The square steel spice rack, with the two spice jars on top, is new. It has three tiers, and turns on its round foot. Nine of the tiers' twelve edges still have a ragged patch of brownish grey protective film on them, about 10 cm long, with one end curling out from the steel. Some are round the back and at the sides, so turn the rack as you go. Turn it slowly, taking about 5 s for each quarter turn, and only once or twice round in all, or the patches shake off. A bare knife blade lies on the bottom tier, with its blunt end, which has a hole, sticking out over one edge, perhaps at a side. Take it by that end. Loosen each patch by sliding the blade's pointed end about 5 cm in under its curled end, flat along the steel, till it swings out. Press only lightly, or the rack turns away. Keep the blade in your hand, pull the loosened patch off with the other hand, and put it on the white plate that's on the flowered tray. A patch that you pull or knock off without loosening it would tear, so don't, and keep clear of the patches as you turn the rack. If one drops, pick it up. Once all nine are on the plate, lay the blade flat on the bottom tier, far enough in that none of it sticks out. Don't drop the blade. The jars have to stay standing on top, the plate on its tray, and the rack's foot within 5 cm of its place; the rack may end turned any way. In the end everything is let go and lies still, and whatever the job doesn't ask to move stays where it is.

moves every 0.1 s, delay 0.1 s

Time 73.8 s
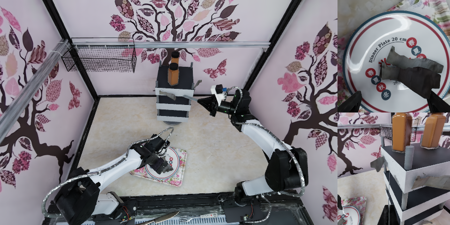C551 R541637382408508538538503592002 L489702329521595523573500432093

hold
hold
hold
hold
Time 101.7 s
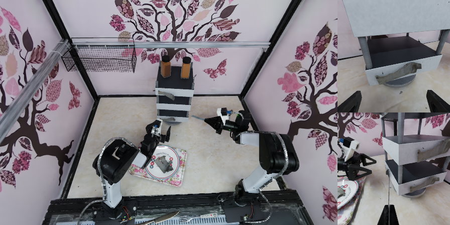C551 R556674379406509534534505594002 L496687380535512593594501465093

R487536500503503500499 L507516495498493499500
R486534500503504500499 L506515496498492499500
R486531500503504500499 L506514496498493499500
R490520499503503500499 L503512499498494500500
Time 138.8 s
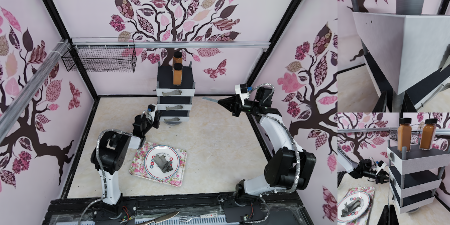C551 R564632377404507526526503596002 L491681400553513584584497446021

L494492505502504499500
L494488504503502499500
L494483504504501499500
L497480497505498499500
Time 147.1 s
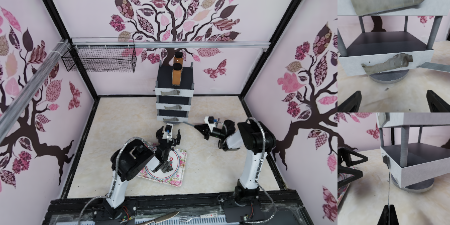C551 R545694382408509538539504592002 L508693378523513596597500477093

R489497510501497500499 L502500516
R488498508500497500499 L499502509
R486502505498496500499 L498507503
R485503504498496500499 L498508501498501502500
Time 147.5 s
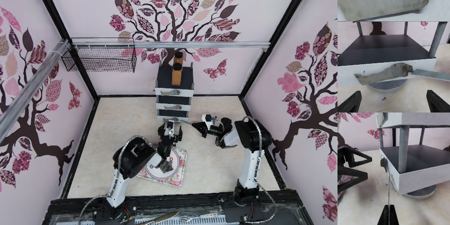C551 R541693385407508535536502593002 L510692382523511597597499477093

R485503505498496500499 L497507501
R486502504498496499499 L497506501
R485502504498496499499 L497504501
R484502503498496499499 L498503501
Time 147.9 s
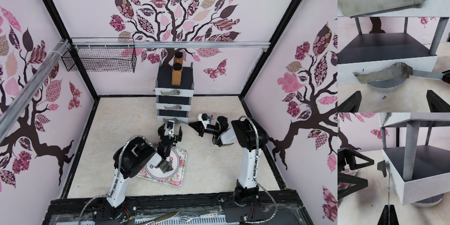C551 R536694386405508531531503595002 L510693382523512596597499477093

R483501503499496500499 L499503500
R483501503499496500499 L499502499
R486497502500496500499
R489494501501497500499
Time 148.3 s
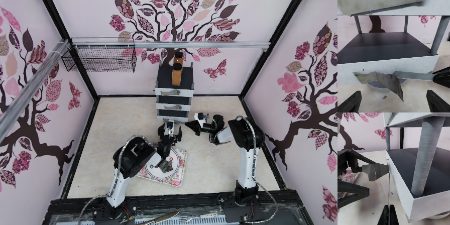C551 R530694387404508526526502596002 L510693383524513596597499476093

R494495500
R497495498
R498493496
R499493496501499500499
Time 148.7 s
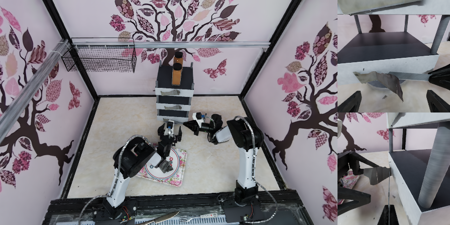C551 R528693386403507524524502597002 L510694383524513596597500476093

R499495494
R499497493500499500499
R499498491
R499496493
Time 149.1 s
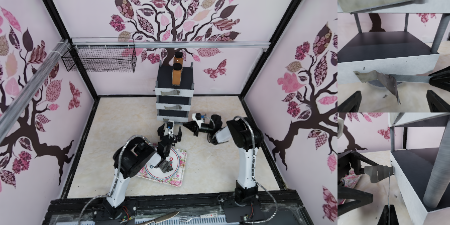C551 R527694385403508523524503597002 L510694382524514596597500476093

R500495495
R501493498
R501493498
R501493498
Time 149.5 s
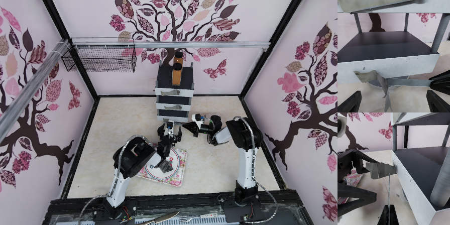C551 R527694384403508523523503597002 L509694382523514596597500476093

R501493498
R501493499
R500493500
R500494500
R500497500
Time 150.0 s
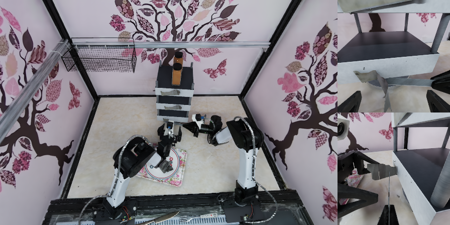C551 R527693383403508523523502597002 L509694382523514596597500476093

hold
hold
hold
L497496502501500500460
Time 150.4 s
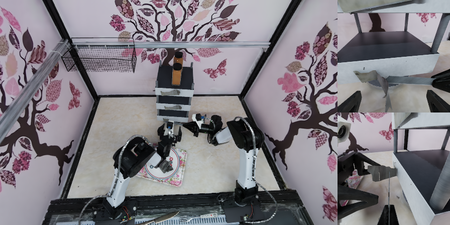C551 R527693383403507523523502597002 L509694382523514596597500476093

L493492503501500499460
L489492504501500499460
L488491504502501498460
L489489504502501498460
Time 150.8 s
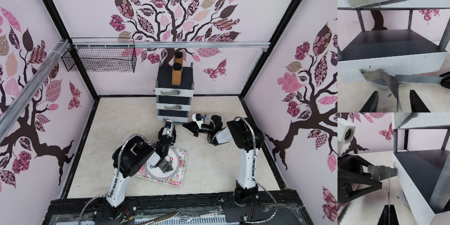C551 R527693383403507523523502597002 L506695383522515596597501478035

L490486504503501498476
L496484502504502497493
L499485501504502497495
R514495498 L502484500504501497495
